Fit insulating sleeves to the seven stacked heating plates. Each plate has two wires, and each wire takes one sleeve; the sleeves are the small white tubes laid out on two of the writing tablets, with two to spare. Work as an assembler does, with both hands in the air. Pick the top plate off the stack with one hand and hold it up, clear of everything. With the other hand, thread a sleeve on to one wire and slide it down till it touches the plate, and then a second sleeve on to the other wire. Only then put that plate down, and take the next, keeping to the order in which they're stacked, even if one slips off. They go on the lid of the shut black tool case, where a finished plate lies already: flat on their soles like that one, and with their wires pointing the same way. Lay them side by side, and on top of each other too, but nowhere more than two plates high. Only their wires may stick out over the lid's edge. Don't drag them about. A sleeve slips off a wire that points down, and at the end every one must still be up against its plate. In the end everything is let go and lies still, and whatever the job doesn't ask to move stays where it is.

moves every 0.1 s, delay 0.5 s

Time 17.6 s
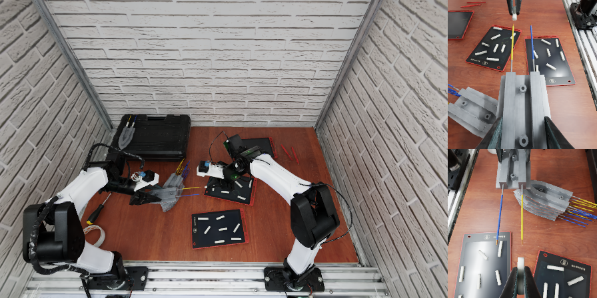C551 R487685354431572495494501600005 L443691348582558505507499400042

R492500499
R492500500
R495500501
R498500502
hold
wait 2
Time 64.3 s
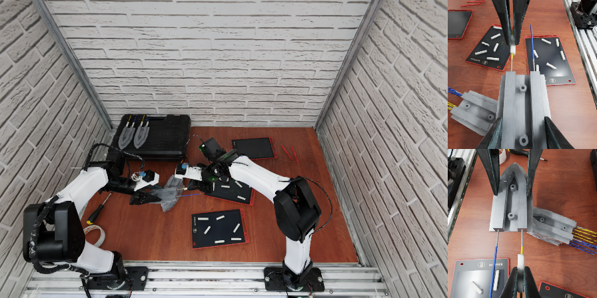C551 R467687353431572494493501600005 L442691349581558505507499400042

R490501501
R492500501
R495500501
R497500501
hold
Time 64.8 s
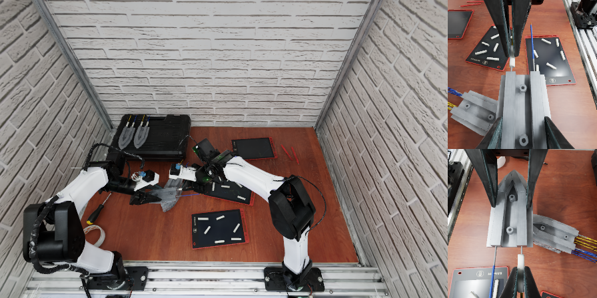C551 R463688352431572495494501600005 L442691349581558505507499400042

hold
hold
hold
hold
hold
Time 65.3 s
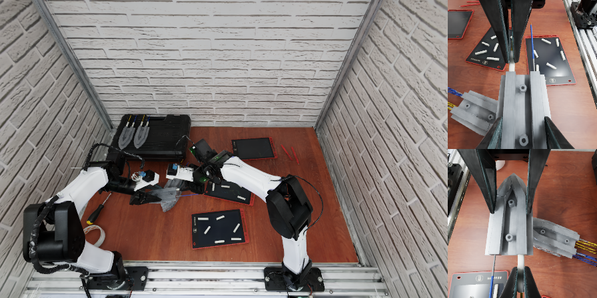C551 R461688352431572495494501600006 L442691349581558505507500400042

R499500500500499500514
R499500500500499500513
R499500500500499500510
hold
R502499499
R502499499 L499502499
R510487500 L499502499
R518476501 L499502499
R531474501
R543475500500501501500
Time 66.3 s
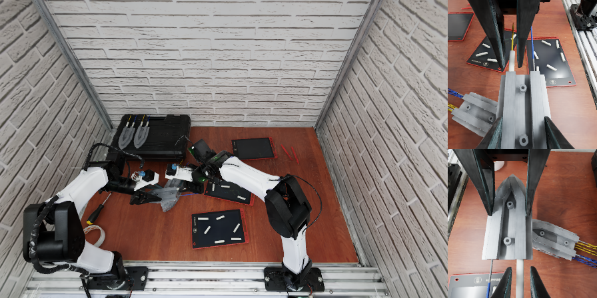C551 R460688353431572495494501600017 L443691349582557505507499400042

R551477499
R553484494499500502500
R551492490498498502500
R551499488497498502500
R547505481497498502500
R543509474498498503500
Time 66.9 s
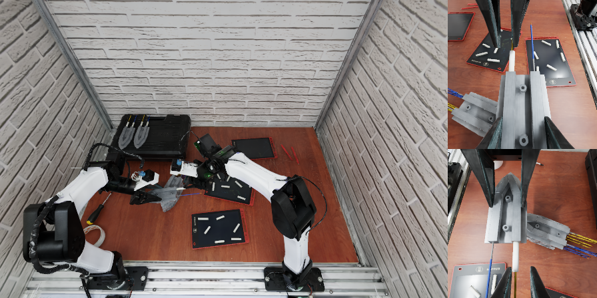C551 R471681356431572498496499600017 L443691349582557505507499400042

R539512469498498503500
R531515468499498504500
R525517469501499505500
R521520467501499505500
R519520468501499506500
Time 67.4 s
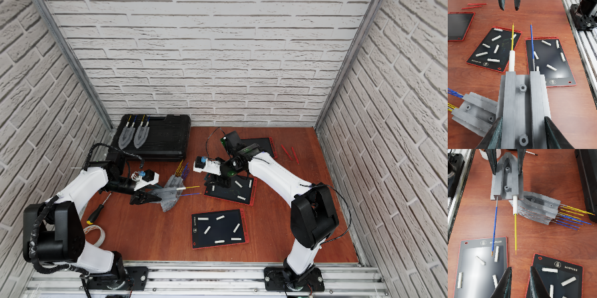C551 R490684352431572497498501600017 L443691349582557505507499400042

R519519470502500506500
R518520471502501506500
R518521470502501505505
R518521471502501505505
R518522471501501505500
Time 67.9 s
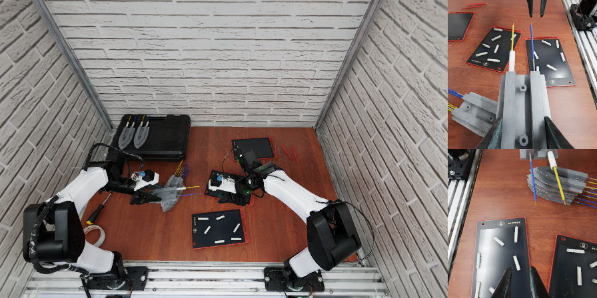C551 R499693340430571496497503600017 L443691349582557505507499400042

R518525471501501505500
R516525472501500505500
R514523475501500505500
R510517481501500505500
R506515487501500505500
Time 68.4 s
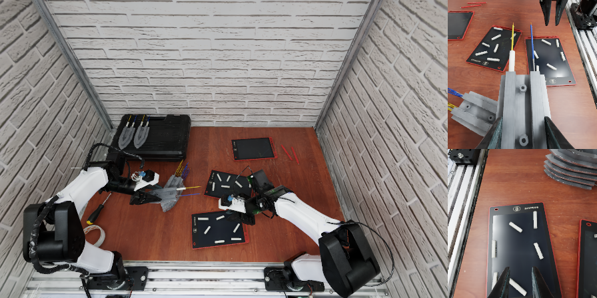C551 R507703328428570498499502600021 L443691349582557505507499400042

R504515492501500504500
R503515493500500504500
R503514494500500503500
R502512493499500503500
R502511493499500503500
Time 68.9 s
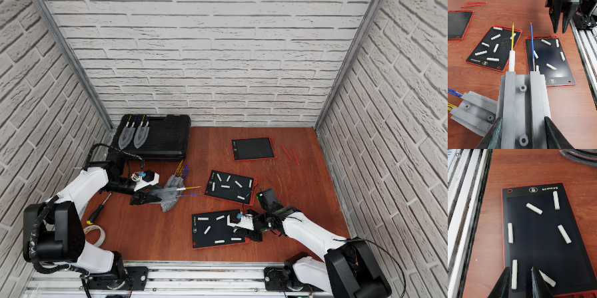C551 R512713319427568499500501600021 L443691349582557505507499400042

R502510493499500503500
R502511493
R503510493
R503508493
R502505493
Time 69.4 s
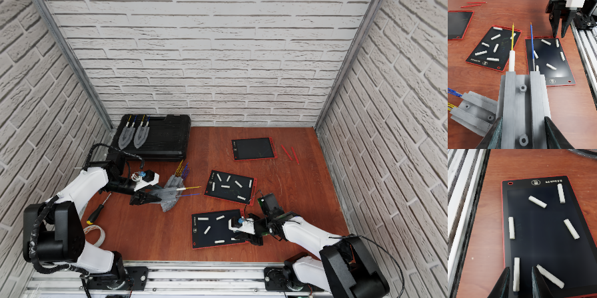C551 R513718319426567500500500600021 L443691349582557505507499400042

R502503493
R502503492498500502500
R503503491497500502500
R503504491497500501500
R502502493497500501500
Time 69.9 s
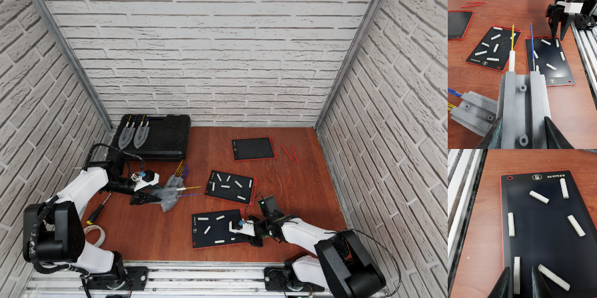C551 R513720319425567501501499600021 L443691349582557505507499400042

R501500496
R500499498
R501500498
hold
hold
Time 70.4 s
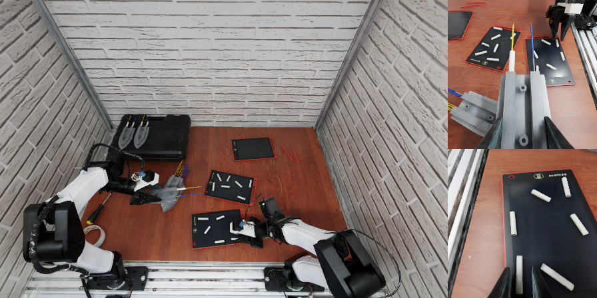C551 R513721317425566500501500600021 L443691349582557505507499400042

hold
hold
hold
hold
R500503501
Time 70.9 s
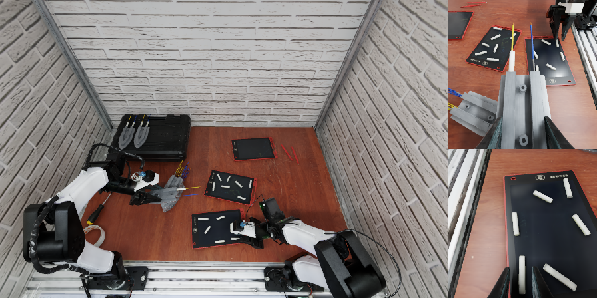C551 R514721317424565500500501600021 L443691349582557505507499400042

R500506502
R500507502
R500508503
R499508504
R499506504
R498503503
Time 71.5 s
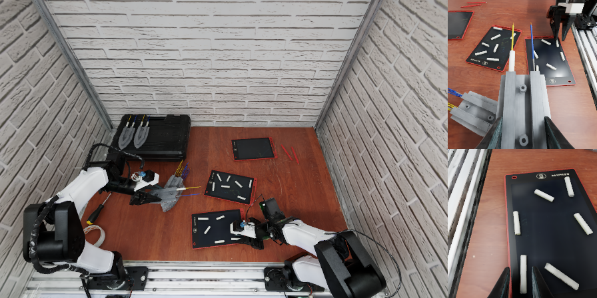C551 R514722316425566499501502600021 L443691349582557505507499400042

R498500504
R499500503
R499501503
R499501502
R499501502
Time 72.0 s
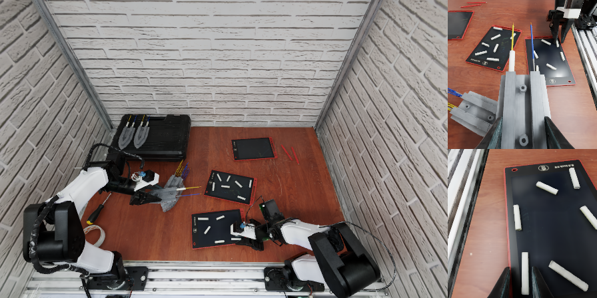C551 R514724316425566499501503600021 L443691349582557505507499400042

hold
hold
hold
hold
hold
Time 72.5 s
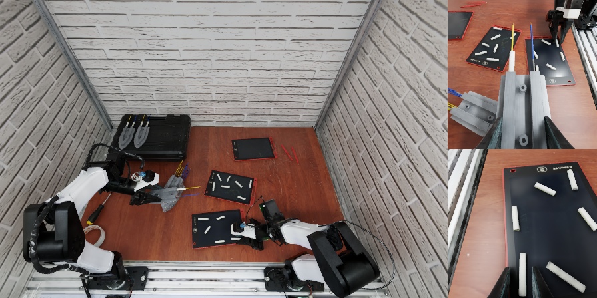C551 R514724317424565500501501600021 L443691349582557505507499400042

R500501499500500500492
R500503500500500500492
R500503500500500500482
R501503500500500499486
R502503500
R502503500
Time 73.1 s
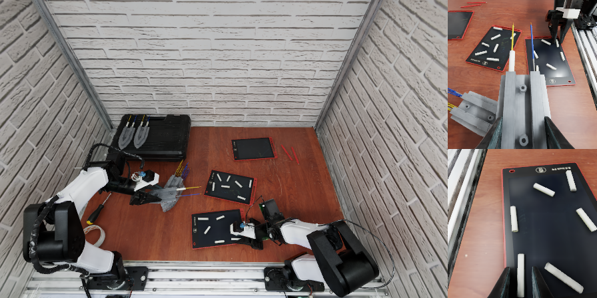C551 R514724317424565500500501600016 L443691349582557505507499400042

R502503500
R502491500
R502479500
R499463505500500497496
R496452511500499497496
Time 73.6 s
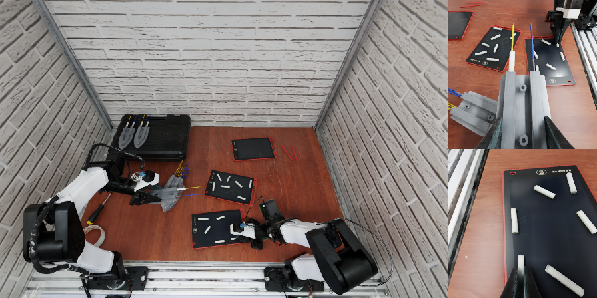C551 R513724317423564499500501600005 L443691349582557505507499400042

R490450519498498496496
R487453521496497494496
R482457526495497493496
R479460531495497493496
R478462533496497494496
R477463534497498494496
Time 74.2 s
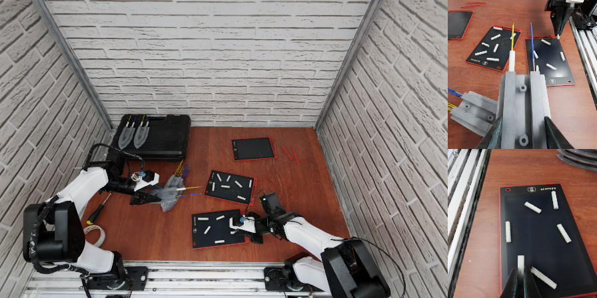C551 R512710323423564503500496600005 L443691349582557505507499400042

R476467529497498494496
R475470525497498494496
R479481514497498495496
R483490506497500496496
R488496500497501497496
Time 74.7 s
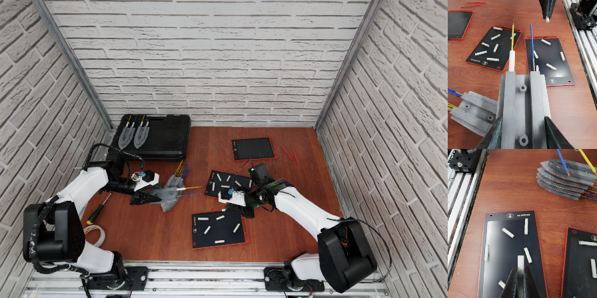C551 R502693338427568498496499600005 L443691349582557505507499400042

R489496500497501497496
R490494503
R489493504
R490494502
R489495501
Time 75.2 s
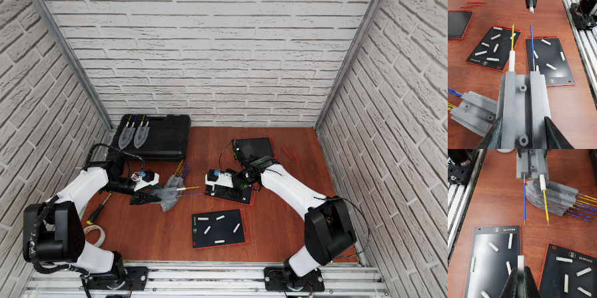C551 R493686345430571495492500600005 L443691349582557505507499400042

R490495502
R492494503
R494493504
R495493504
R495493504
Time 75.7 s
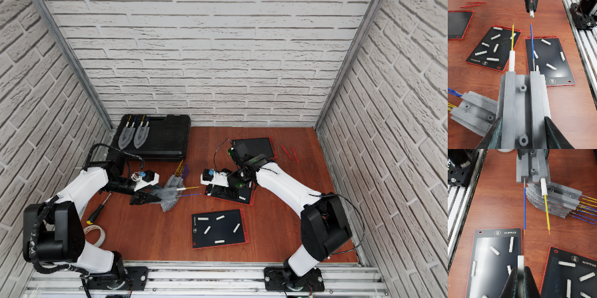C551 R490686345431572493492502600005 L443691349582557505507499400042

R495493504
R495494503
R497497502
hold
hold
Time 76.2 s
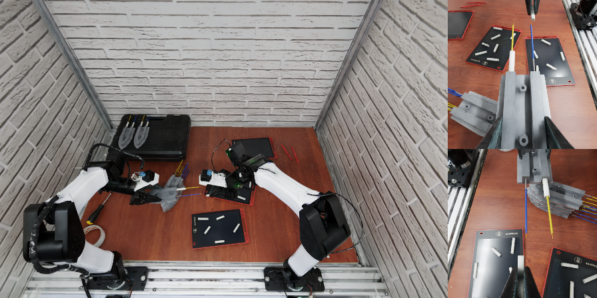C551 R490686345431572493493502600005 L443691349582557505507499400042

hold
R497499501
R494500501
R492500501
R491500501
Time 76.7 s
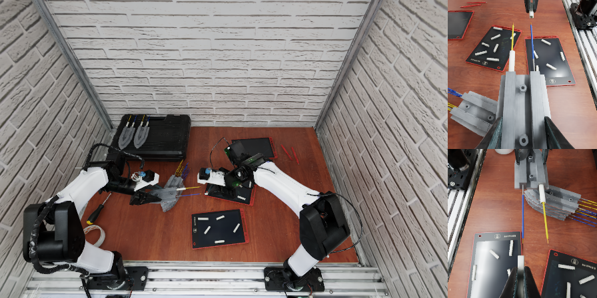C551 R488685346431572495494502600005 L443691349582557505507499400042

R494500501
R497500501
hold
hold
hold
hold
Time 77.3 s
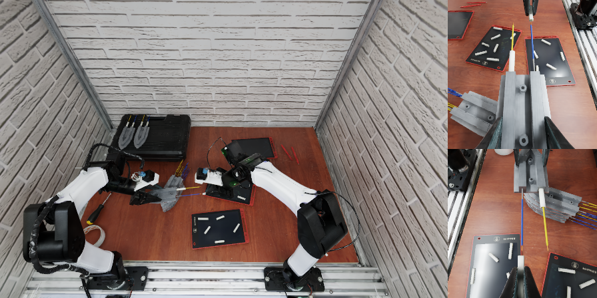C551 R486685346431572494493501600005 L443691349582557505507499400042

R497500500
R494500500
R493500500
R494500501
R497499501
R499499501
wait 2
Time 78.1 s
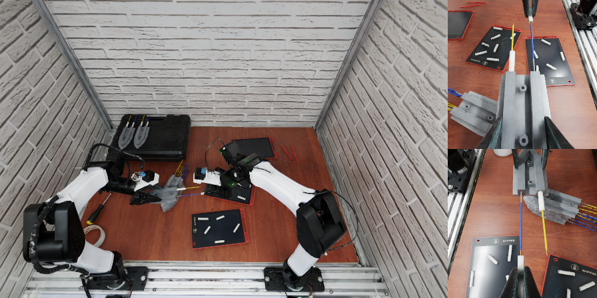C551 R484685346431572494493501600005 L443691349582557505507499400042

R486500499
R473501498
R462503498
R463504499
R469503502
R479500502
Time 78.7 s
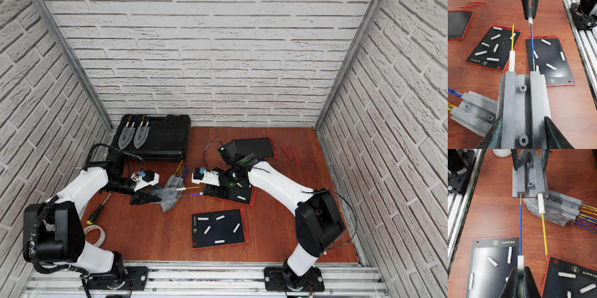C551 R482685346431572494493501600005 L443691349582557505507499400042

R482500502
R485500502
R485501501
R486501501
R489501501
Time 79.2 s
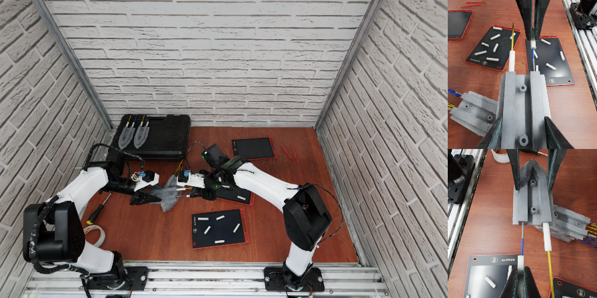C551 R469687345431572494492501600005 L443691348582557505507499400042

R489500502
R490500502
R490500502
R492501501
R495501501
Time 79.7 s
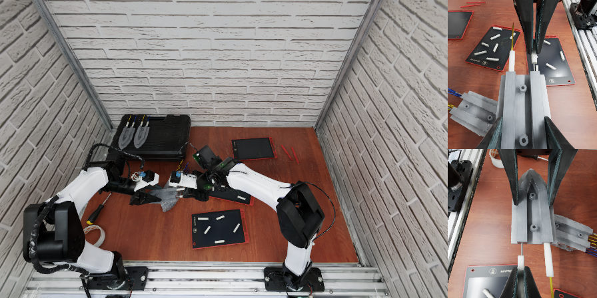C551 R464687345431572494493502600005 L443691348582557505507499400042

R497500502
R498500502
R498500502
R498500501
R498500501
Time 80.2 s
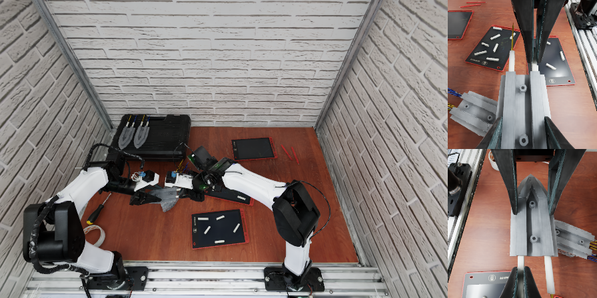C551 R461687345431572494494502600005 L443691348582558505507499400042

R498500501
R498499501
R498499501
R498499501
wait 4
R500499500500500501514
R500499500500500501513
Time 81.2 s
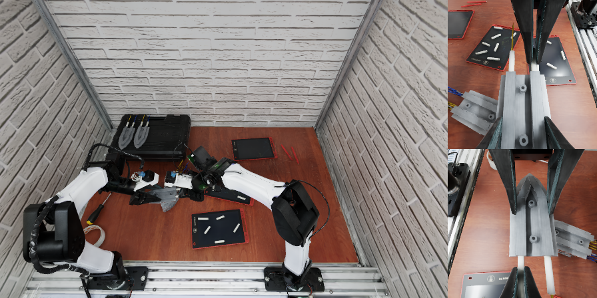C551 R461688345431572495494501600005 L442691349581558506507499400042

R500499499500500501510
R502501498
R504502497
R504503497
R512491497
R519480498
R533477499
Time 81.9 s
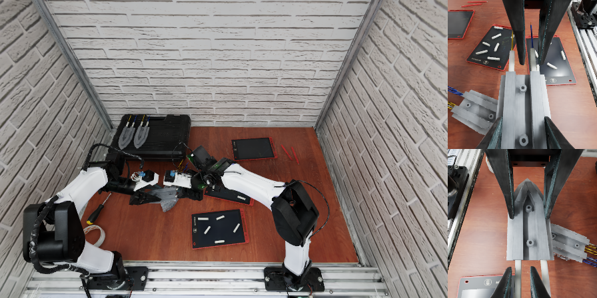C551 R460687346430571496494499600017 L442691349582558506507499400042

R542472501
R549473502
R552482499
R552493495499497499500
R551497494499496499500
R551497493499496500500 L498497510499495500490
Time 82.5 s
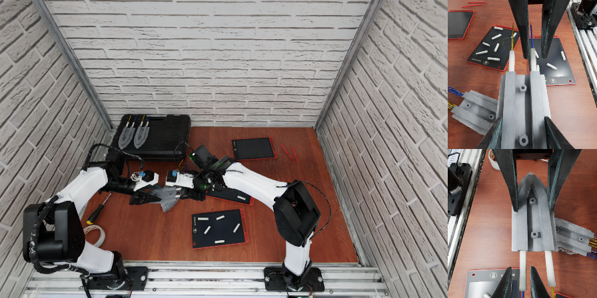C551 R465684346431572495495502600017 L442691349582557506507499400042

R551494492499497501500 L495494519499490501490
R550493491499497502500 L493491527500486501490
R549497489499497502500 L491488536501483501490
R549502487499496502500 L489486543502481502490
R544505486499496502500 L487485545503481503490
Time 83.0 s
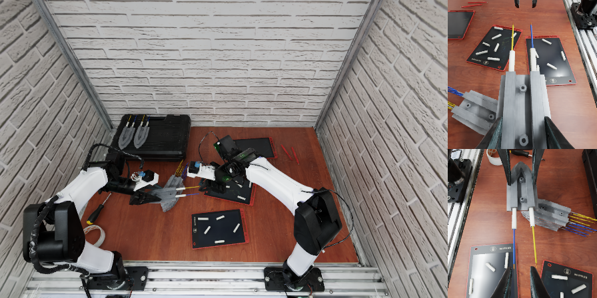C551 R484679349431572497497501600017 L442691349582557506508499400042

R525507484499496502500 L484487550503478504490
R507508482499496502500 L481490555503475505490
R498506484499496502500 L482492548503478506490
R494505487500497503500 L481493552504477506490
R492504490501498503500 L480494557504475506490
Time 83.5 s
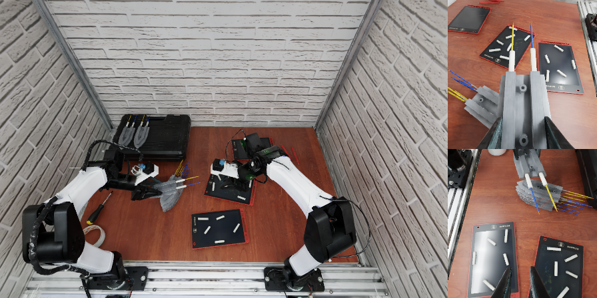C551 R503679351430571499499500600017 L442689357581557516524493403042

R494503490500499503500 L482495551505479506490
R492504490 L480496556505477506490
R492505491 L480496560505475506490
R493504491 L482495554505478506490
R493504492 L480493558506476506490
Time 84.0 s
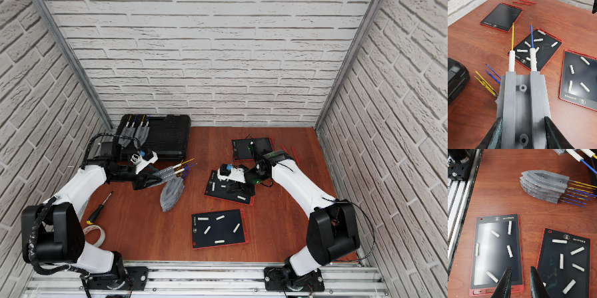C551 R504683348430571497497501600017 L438687369574559533547491412042

R493504493 L479491561507474506490
R495504493 L480490555508478506490
R493506493501501502500 L479490558508476506490
R492507494 L477489561508474507490
R493506494 L479488556508477507490
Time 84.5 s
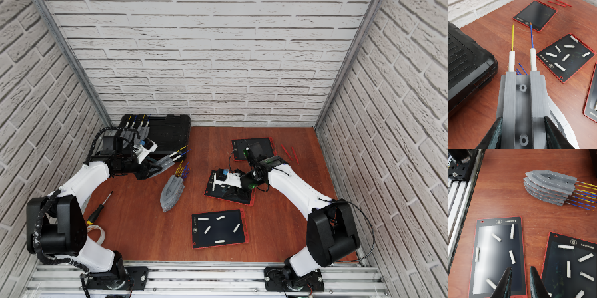C551 R501687346429570496496502600017 L435689382563563545565489425042

R493505495 L478487559509475507490
R493505497 L475487561508473506490
R496505496 L477486555509476506490
R495508496 L476486558509474506490
R494510496 L474487559509472507490
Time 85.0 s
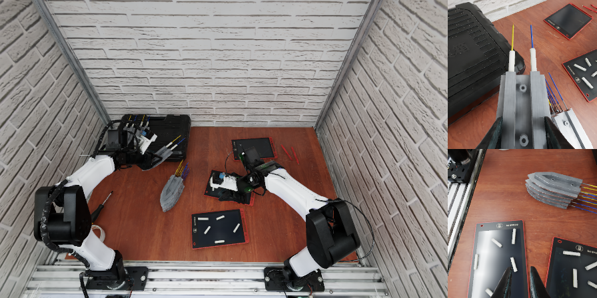C551 R496690344427568495496502600017 L431690397548567557582490443042

R495510496500502500500 L477486554509476506490
R494510496500502500504 L475489555509474507490
R494511498 L473491555509472507490
R495510498 L476490550509475506490
R494513497 L475497549508476506490
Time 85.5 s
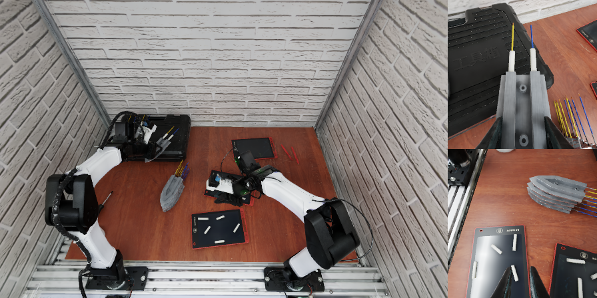C551 R493692343426568496496501600017 L428691409533570564592491462042

R493516497500503498500 L474502549508476506490
R495516497500502498500 L476500546508479506490
R494517497 L477504542508484506490
R492517499 L478505538508488506490
R491519497500503499500 L481501533509491505490
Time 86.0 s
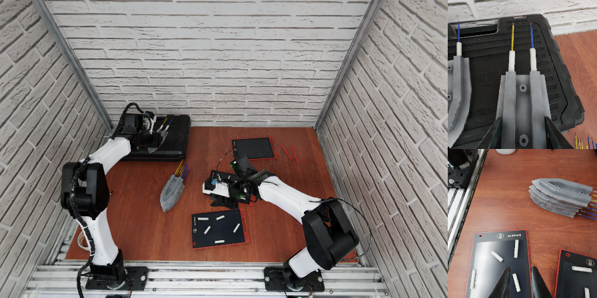C551 R489694341425566497496500600020 L424694424515571569599495484042

R491520497 L482499526510491505490
R493520499500503499500 L484495521510492505490
R493520501 L485491521511492505490
R494521500 L484494520511492505490
R495521500501503500500 L484497518510493505490
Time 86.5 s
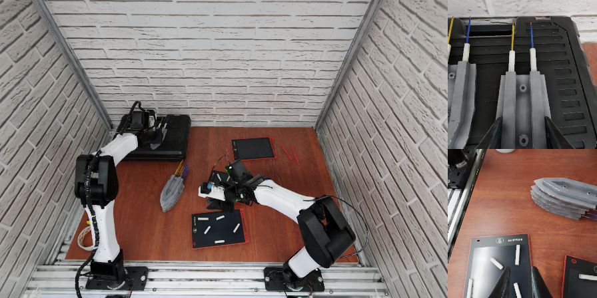C551 R485699339425567497496501600020 L422703433508573568600496493042

R494521499 L484500517509493506490
R494520500 L485501517509493506490
R494519501 L485501517509493506490
R497518502 L485501517509493505490
R499519502 L484501517508492505490
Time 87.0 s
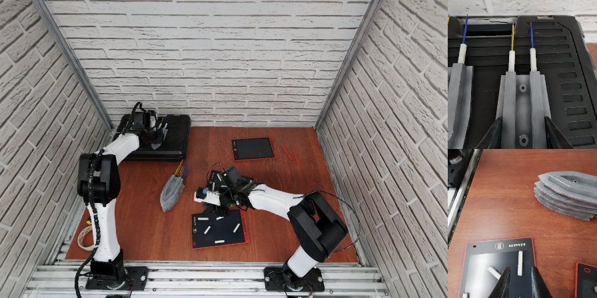C551 R482706338425566497498502600020 L422703434508572569600495493042

R501520501 L484502516508492505490
R502516501 L485502515507493506490
R502515501501502500500 L484503514507493506490
R502513501 L484503514507493506490
R502513500 L484504513506493506490
